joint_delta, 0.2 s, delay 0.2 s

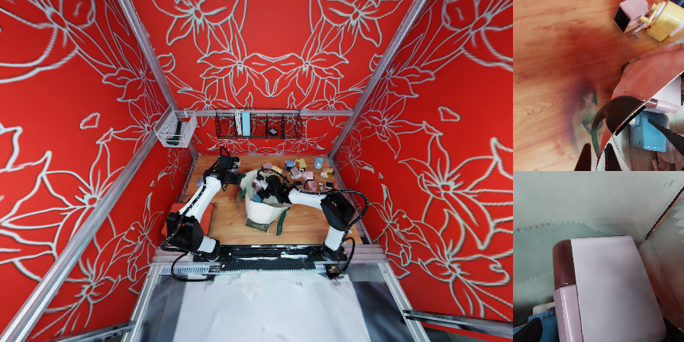R joints 45 106 64 1 7 -9, 366 33 96, 62 45 -64, 70 -68 20, 90. L joints -14 82 74 -45 8 -1, 356 181 200, 52 -28 -81, -31 -94 13, 10. Camera -149 80 879, 64 -1 -77, -1 -100 1

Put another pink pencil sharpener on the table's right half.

R494515513530487499459 L500499500497506506490
